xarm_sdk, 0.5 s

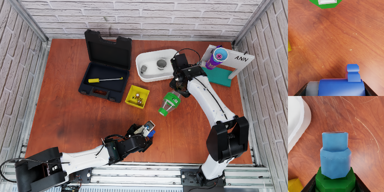R 398 -208 113, 21 -11 -97, -60 -80 -4, 44. L 194 -41 49, 50 -50 -70, -72 -70 -1, 70. Camera 67 -30 911, 34 0 -94, 2 -100 1
right.set_servo_cartesian([397.7, -208.3, 113.0, -177.7, -13.2, -37.3])
right.set_gripper_position(421)
left.set_servo_cartesian([193.7, -41.3, 48.9, -179.1, -45.5, -46.3])
left.set_gripper_position(674)

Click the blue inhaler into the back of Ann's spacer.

right.set_servo_cartesian([397.7, -208.3, 113.0, -177.8, -13.3, -37.2])
right.set_gripper_position(0)
left.set_servo_cartesian([240.9, -55.7, 104.0, -176.1, -48.3, -40.9])
left.set_gripper_position(279)
